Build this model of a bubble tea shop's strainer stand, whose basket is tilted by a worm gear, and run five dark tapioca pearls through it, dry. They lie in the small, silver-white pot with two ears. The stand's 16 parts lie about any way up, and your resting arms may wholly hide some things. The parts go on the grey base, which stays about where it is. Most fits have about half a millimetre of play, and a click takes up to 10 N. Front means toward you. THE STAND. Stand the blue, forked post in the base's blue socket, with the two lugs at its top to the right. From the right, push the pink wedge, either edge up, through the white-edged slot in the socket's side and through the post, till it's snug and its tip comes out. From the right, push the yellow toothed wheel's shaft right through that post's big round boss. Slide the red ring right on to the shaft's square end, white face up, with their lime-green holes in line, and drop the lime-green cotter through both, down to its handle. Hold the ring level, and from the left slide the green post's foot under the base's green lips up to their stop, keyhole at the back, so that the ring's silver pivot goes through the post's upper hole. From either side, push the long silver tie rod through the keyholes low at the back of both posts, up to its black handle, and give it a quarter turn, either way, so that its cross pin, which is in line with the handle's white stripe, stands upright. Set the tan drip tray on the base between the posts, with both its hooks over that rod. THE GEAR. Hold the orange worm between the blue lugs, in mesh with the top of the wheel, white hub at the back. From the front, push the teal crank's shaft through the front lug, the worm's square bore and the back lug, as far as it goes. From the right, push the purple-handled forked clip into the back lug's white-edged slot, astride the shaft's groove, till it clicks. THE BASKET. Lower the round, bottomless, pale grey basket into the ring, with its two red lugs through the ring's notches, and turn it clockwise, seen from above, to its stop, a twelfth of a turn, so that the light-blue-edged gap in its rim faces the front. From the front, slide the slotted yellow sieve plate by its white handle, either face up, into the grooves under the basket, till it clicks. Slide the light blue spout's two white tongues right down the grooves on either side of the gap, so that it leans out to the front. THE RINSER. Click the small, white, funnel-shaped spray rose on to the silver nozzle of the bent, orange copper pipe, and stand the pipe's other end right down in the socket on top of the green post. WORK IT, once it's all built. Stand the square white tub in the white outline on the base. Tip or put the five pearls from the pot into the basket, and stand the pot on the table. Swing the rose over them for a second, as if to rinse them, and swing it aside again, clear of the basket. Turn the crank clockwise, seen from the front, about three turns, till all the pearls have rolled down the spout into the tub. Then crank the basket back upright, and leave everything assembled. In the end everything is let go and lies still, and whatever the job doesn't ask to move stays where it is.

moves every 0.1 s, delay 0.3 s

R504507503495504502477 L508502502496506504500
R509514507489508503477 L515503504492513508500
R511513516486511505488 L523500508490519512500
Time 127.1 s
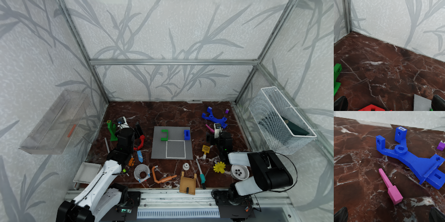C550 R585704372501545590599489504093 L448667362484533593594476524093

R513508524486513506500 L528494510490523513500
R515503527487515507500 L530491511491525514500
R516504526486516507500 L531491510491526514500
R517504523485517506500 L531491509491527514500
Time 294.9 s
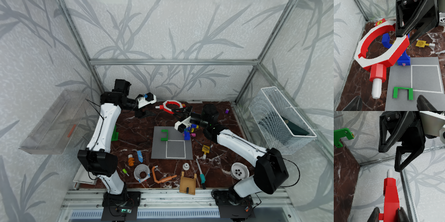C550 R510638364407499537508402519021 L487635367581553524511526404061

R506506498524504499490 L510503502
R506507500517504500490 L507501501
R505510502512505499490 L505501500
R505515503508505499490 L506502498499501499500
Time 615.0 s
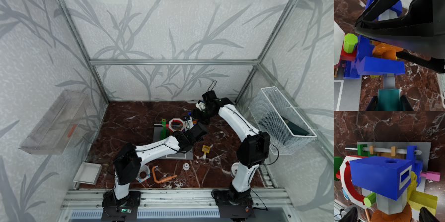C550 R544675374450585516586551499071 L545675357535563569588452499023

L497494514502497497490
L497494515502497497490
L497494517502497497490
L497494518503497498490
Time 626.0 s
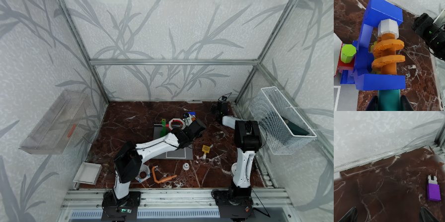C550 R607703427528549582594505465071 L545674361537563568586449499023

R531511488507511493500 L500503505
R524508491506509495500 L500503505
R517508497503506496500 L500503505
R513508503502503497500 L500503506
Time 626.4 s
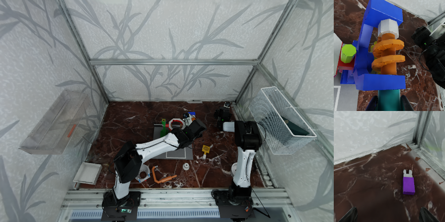C550 R616710422540542582589501455071 L545674361537563568586449499023

R511508505501502498500 L500502506
R511503509502502498500 L500503505
R510496511504502498500 L500503505
R509493512504502498500 L500503505
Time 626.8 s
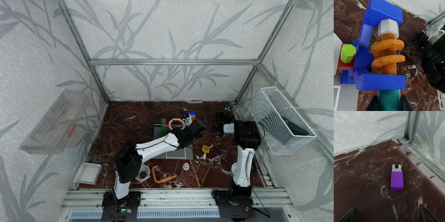C550 R620715420544541580588499452071 L545674361537563568586449499023

R509495511504502498500 L500503506
R509497510503502498500 L500503505
R510499508502502498500 L500503505
R508498506502502498500 L500502505
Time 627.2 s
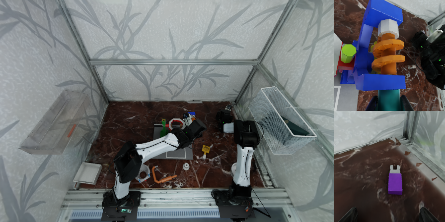C550 R622717423545541580587500451071 L545674361537563568586449499023

R506496504502501498500 L500503505
R504496503 L500503505
R504496502 L500502506
R505496502 L500503506
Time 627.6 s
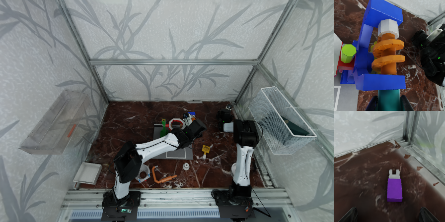C550 R624717425545540580587500451071 L545674361537563568586449499023

R505496502 L500503505
R504496502 L500502505
R503496502 L500503505
R502497502 L500503505
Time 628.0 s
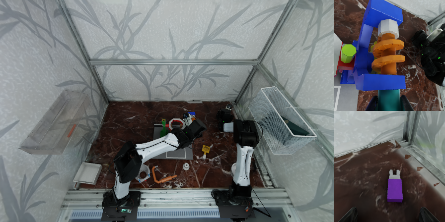C550 R624717425545540580587500451071 L545674361537563568586449499023

R502497501 L500503505
R502498500 L500503505
L500503505
L500503505
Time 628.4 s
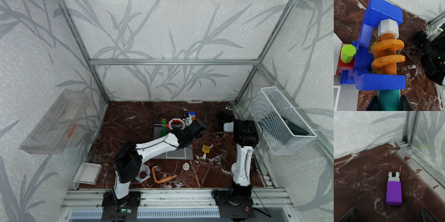C550 R624717425545539580587499451071 L545674361537563568586449499023

L500502505
L500503505
L500503505
R502505501498500501488 L500503505
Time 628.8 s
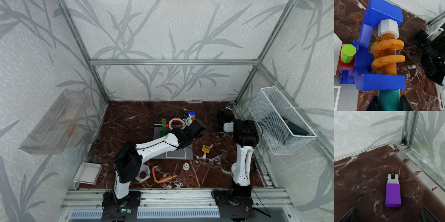C550 R625716426546538580587500450071 L545674361537563568586449499023

R503508503496500502488 L500503505
R505509507497500502494 L500503505
R505509509497499501500 L500503505
R502509506497499501500 L500502505
R500510505497498501500 L500503505
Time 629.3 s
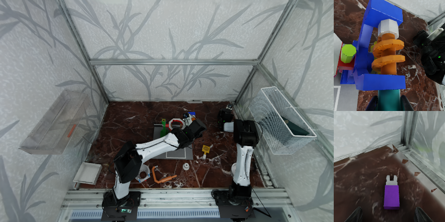C550 R625716426547538580586499450060 L545674361537563568586449499023

R499510505497498501500 L500503505
R499509507497498501500 L500503505
R501507507498498501500 L500503505
R501505507 L500503505
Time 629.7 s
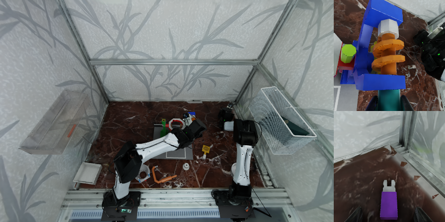C550 R628717429548538579586499449060 L545674361537563568586449499023

R502504507499499501500 L500503505
R500504505 L500503506
R498506503 L500502505
R497506500 L500502505
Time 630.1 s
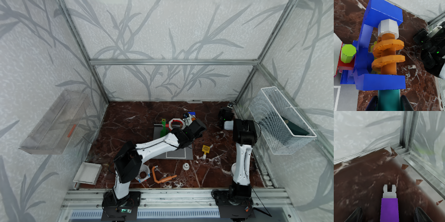C550 R629718431548537579586500448060 L545674361537563568586449499023

R497506500 L500503505
R497506500 L500503505
R497506500 L500503506
R497505500 L500503505
R497503500 L500503505
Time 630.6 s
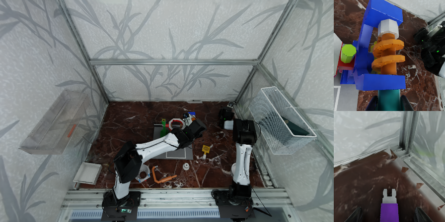C550 R630718432548537579586500448060 L545674361537563568586449499023

R498502501 L500503505
L500503505
L500503505
L500502506
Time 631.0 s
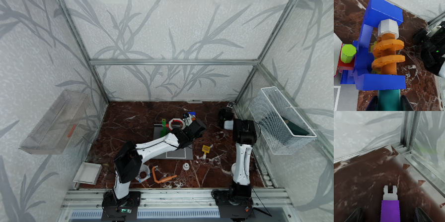C550 R629719432547539579586499449060 L545674361537563568586449499023

L500503505
R499500500500500500460 L500503505
R500499500500500500460 L500503505
R500500500500500500460 L500503505
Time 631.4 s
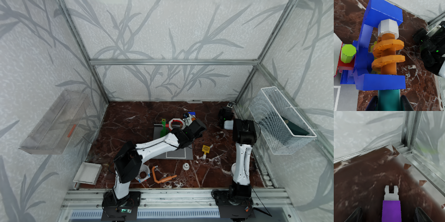C550 R629719432547539579586499449060 L545674361537563568586449499023

R500500500500500500479 L500503505
R500499500501500500482 L500503505
R500499500501500500482 L500503505
R500500500500500500482 L500502505
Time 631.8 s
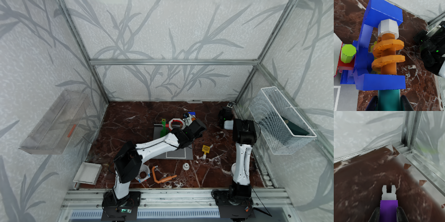C550 R629719432547539579586499449019 L545674361537563568586449499023

L500503506
L500503505
L500503505
L500503505
L500503505
L500503505
L500503505
L500503505
R498491499498499500490 L500503505
R496483499495497500490 L500503505
R492469500494493498490 L500503505
R488455501494489497490 L500503505
R481440503497482494490 L500503505
R477429506500477491490 L500503505
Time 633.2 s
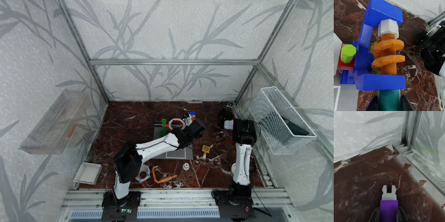C550 R629719432547540579586499449019 L545674361537563568586449499023

R473427506502474489490 L500503505
R471433503503473488490 L500503505
R471441500504474487490 L500503505
R471445497505474486490 L500503505
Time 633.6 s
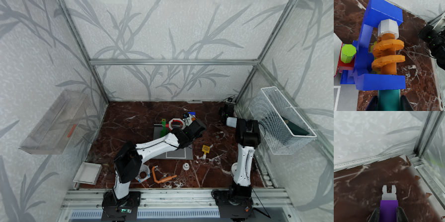C550 R624708434534543584594492465019 L545674361537563568586449499023

R471450494506475486490 L500503505
R471453492507475485490 L500503505
R471458490508475485490 L500503505
R471460489510475484490 L500503505
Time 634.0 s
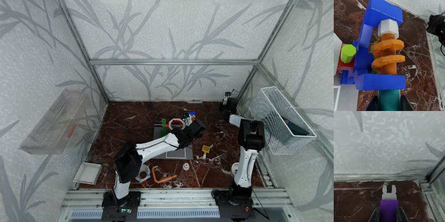C550 R616693435517537591598483489019 L545674361537563568586449499023

R472462488511476484490 L500503505
R471461487513476484490 L500503505
R471461485514476484490 L500503505
R471461484515476484490 L500503505
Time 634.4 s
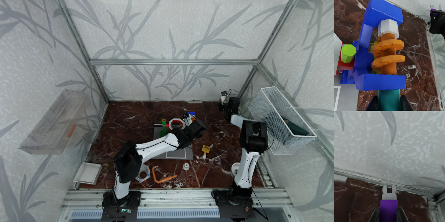C550 R608688434499533594595471512019 L545674361537563568586449499023

R472463482516477484490 L500503505
R472464481517477484490 L500503505
R473466479517478484490 L500503505
R473467477518478484490 L500503505
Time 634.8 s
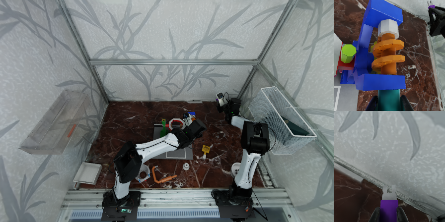C550 R600684431481528594585457530019 L545674361537563568586449499023

R474468475518478484490 L500503505
R474469474519478484490 L500503505
R474470473520479484490 L500503505
R475472471520479484490 L500503505
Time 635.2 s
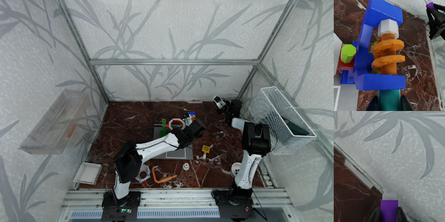C550 R593682427466522591573445540019 L545674361537563568586449499023

R475473469520479485490 L500503506
R476474469521480485490 L500503505
R477475467522480485490 L500503505
R478476466522480486490 L500503505
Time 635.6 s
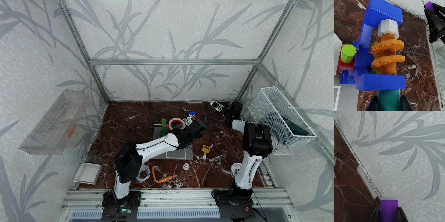C550 R586680420449515584553429545019 L545674361537563568586449499023

R479477465522481486490 L500503505
R480478464522481486490 L500503505
R480479462523481487490 L500503505
R481481462523481487490 L500503505
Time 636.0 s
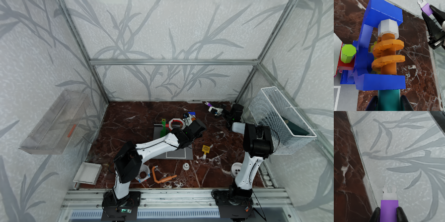C550 R579678413435509575535416541019 L545674361537563568586449499023

R482483461523481488490 L500503505
R483484460523482488490 L500503505
R484485459523482489490 L500503505
R485486459523482489490 L500503505
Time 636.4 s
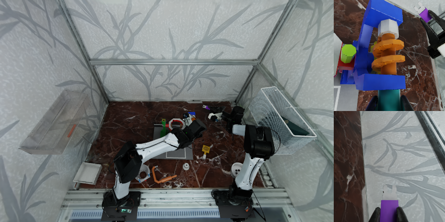C550 R574677404423505563519406530019 L545674361537563568586449499023

R485487461522484491490 L500502505
R485489464519486492490 L500503505
R489490472514490495490 L500503505
R487489482510495496490 L500503505
